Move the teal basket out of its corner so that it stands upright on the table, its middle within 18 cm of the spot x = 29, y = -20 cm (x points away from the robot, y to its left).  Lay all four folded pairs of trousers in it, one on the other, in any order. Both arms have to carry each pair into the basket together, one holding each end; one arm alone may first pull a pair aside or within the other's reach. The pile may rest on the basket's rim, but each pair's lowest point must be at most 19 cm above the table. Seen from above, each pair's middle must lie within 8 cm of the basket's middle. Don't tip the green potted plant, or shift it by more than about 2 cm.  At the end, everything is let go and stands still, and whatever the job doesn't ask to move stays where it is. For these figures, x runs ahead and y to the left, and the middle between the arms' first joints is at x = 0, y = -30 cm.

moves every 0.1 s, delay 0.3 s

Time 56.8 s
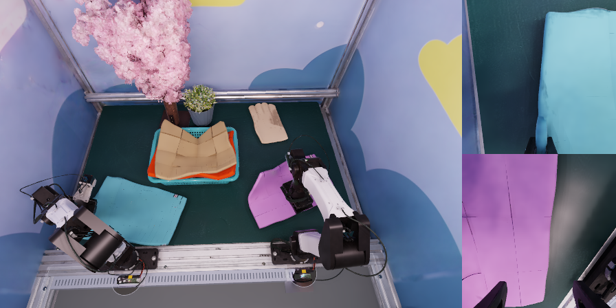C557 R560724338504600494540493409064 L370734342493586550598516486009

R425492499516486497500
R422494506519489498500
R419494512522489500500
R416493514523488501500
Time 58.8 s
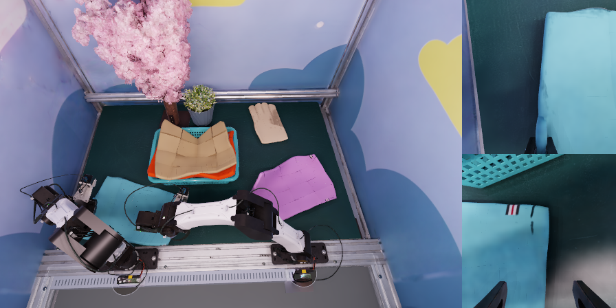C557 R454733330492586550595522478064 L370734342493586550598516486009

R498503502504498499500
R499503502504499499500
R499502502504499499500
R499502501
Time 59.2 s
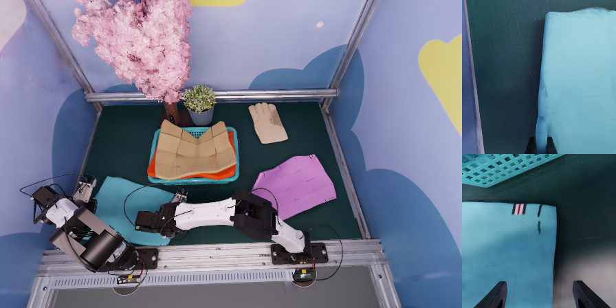C557 R453733331489586550595524479064 L370734342493586550598516486009

R500502501
hold
hold
hold
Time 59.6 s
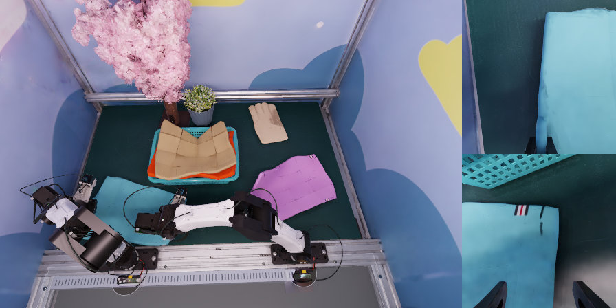C557 R452734331489584553595524481064 L370734342493586550598516486009

hold
R500511498499501500494
R499521496499502500494
R499527495499502500488
R498526495500503501488
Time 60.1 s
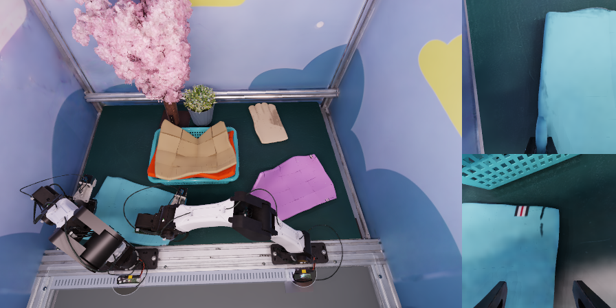C557 R452734331489584554595524481064 L370734342493586550598516486009

R497515496500503502488
R496504499500503504488
R496499500500503504488
R498498499499502503488
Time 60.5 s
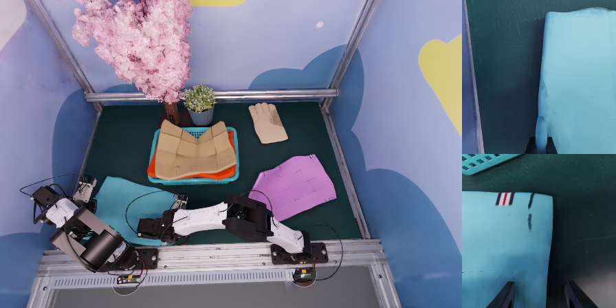C557 R453742330492584553596521481047 L370734342493587550598516486009

R500498499499502502488
R501499499499502501488
R501499499499502501488
R502499499499501500488
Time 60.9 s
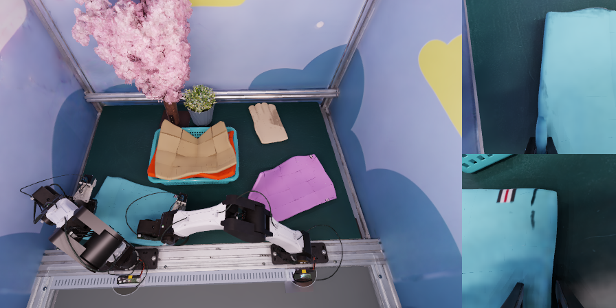C557 R452743330491584554595524480030 L370734342493587550598516486009

R501499499499500500490
R499499499499500500492
R498499499499499501493
R498499499499499501495
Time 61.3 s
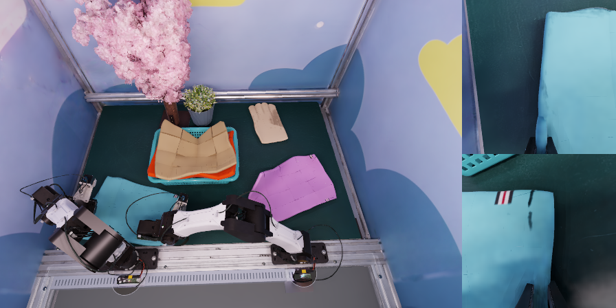C557 R452743330491583554595524478015 L370734342493587550598516486009

R498499499499499501495
R498499499499499501504
R498499499
R498499499
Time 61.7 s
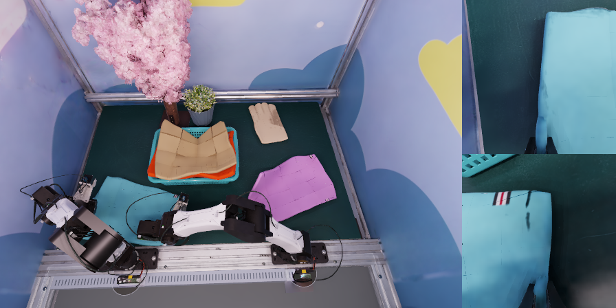C557 R453743330492583555594524478010 L370734342493586550598516486009

R498499499
R498499499
hold
R501489498499499500490 L505493499
R504479498 L509486498
R506458497500499501490 L519472496
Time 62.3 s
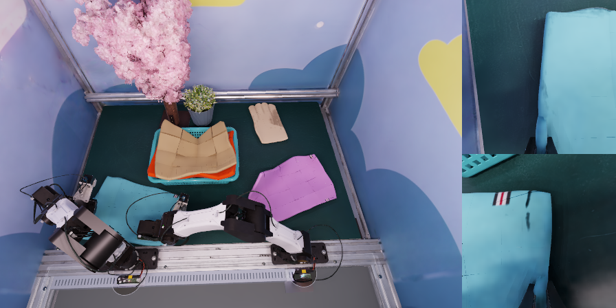C557 R453743330492583555594524477010 L370734342493587550598516486009

R509438497501499502490 L528461495
R510425497502499504490 L530452494501500501491
R511420497504499505490 L528447494502500501491
R516419496505499505490 L521436492503498502491
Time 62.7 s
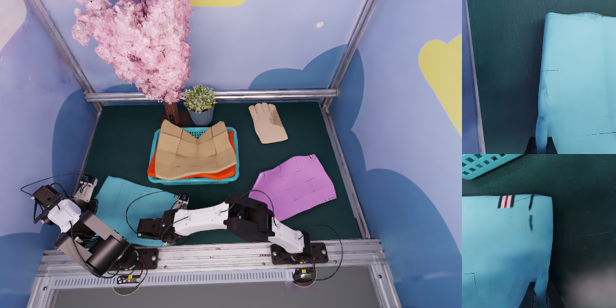C557 R454739329491584553594524477010 L373730341492587549598517486009

R520419494507499504490 L516428491504497502491
R521415493508499505490 L512420491506495503491
R522411494510499506490 L512419490506495503491
R523410494509500506490 L513420490506496502491
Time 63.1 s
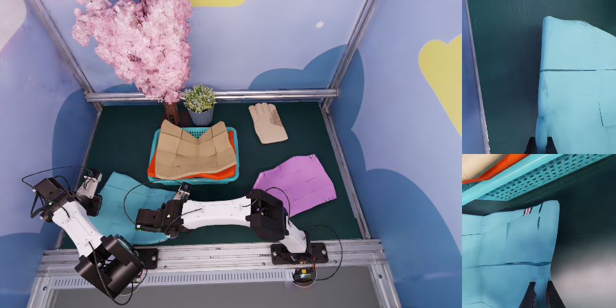C557 R455717329484583553592532478010 L383715339493586550597518483009

R530411493509500503490 L511420490506498505491
R543413502510501500490 L504421497508498510491
R550415511511503499490 L503426501508498511491
R549433519509501498490 L513453505502497503491
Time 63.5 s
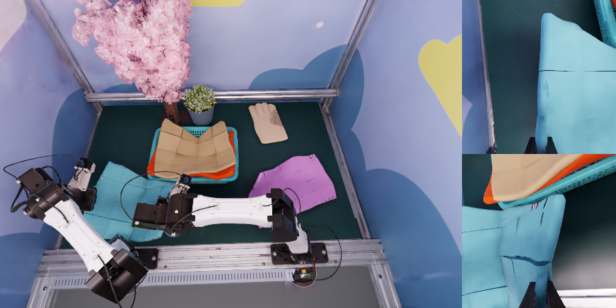C557 R454696326472578556588545482010 L390692336496585552598513487009

R543453530509502496491 L518469513500495496491
R544474547508502491491 L521484528499492489491
R547482563507502490491 L522488539500488486491
R550486573506501490491 L524490547501485485491
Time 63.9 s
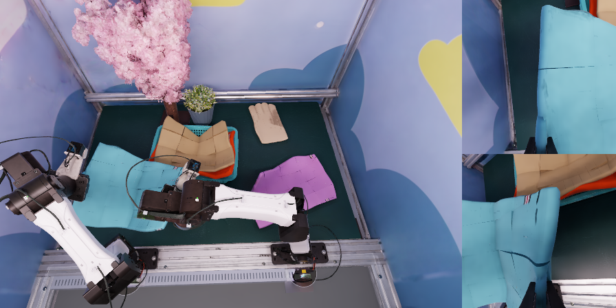C557 R463673326467575558586548486010 L394670337490580559596522486009

R551484576507501491491 L524490551502483485491
R547481577509500493491 L523490553503482485491
R544482576509499493491 L525489553504483484491
R543484576510499493491 L526488554505485483491
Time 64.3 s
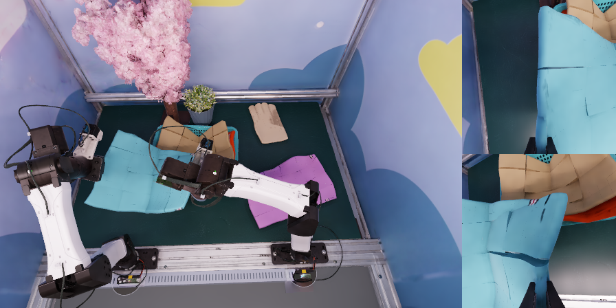C557 R475673342475579556592536489010 L406670351506583555599504484009

R542484576510499494491 L529488556506486483491
R541491574510499495491 L530494558506488485491
R539497573509499496491 L533498560507489488491
R532511565509500498491 L527509554507491492491
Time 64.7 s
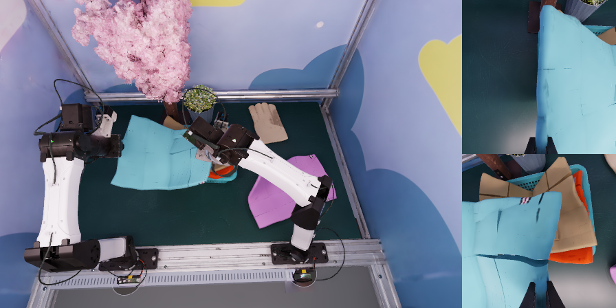C557 R487672362481581555596528492010 L415671365514583554599488493009

R526519558509500500491 L522515549508492496491
R516534545508501502491 L509529537508492499491
R510535534510501504491 L501541530508493500491
R505530524511502506491 L494542524509493501491
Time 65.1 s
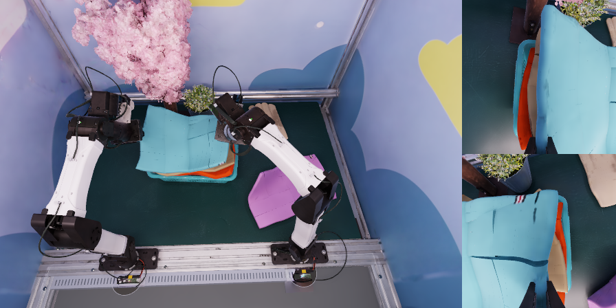C557 R502678383485582554598521496010 L428677383522582553597474500009

R500523520513503508491 L494533522512495500491
R496511519513504509491 L495516522514495499491
R493507518511504509491 L498506521515496498491
R491497518510505509491 L500492521514497497491
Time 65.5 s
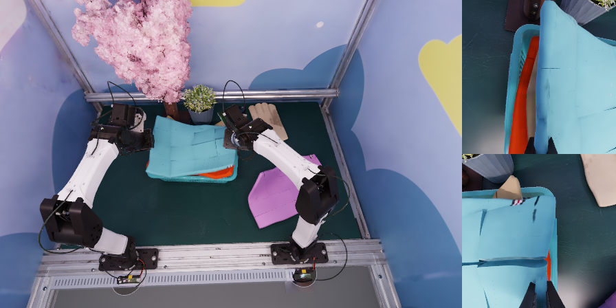C557 R508698389488585552599516498010 L430697386520585549597476503009

R490491516508505509491 L501487518512497497491
R490487514507505509491 L501484515510497497491
R491488511506505508491 L502485513509497497491
R491488511505505508491 L502485512508497497491
